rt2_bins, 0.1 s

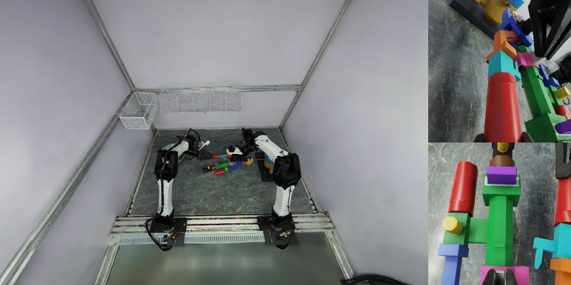R 333 -73 147, -20 72 -67, 97 24 -4, 8. L 381 59 113, -20 -95 -25, -74 -2 67, 24. Camera -108 38 889, 62 0 -78, -2 -100 -1

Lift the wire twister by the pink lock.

0 128 128 128 128 128 128 255 128 128 128 128 128 128 255
